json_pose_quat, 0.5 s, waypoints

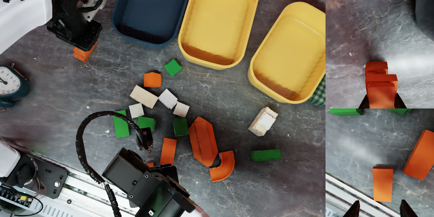R 94 18 62, 4 14 -99, 53 -84 -10, 48. L 338 284 54, 2 0 -100, -10 -99 0, 30. Camera 154 22 743, 14 4 -99, 36 -93 2
{"right": {"position": [0.094, 0.018, 0.062], "rotation": [0.064, -0.958, -0.276, -0.037], "gripper": 0.048}, "left": {"position": [0.338, 0.284, 0.054], "rotation": [0.002, 0.999, -0.051, 0.010], "gripper": 0.030}}

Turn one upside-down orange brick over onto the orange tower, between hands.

{"right": {"position": [0.094, 0.017, 0.062], "rotation": [0.063, -0.958, -0.277, -0.037], "gripper": 0.046}, "left": {"position": [0.332, 0.285, 0.052], "rotation": [0.002, 0.999, -0.051, -0.003], "gripper": 0.000}}
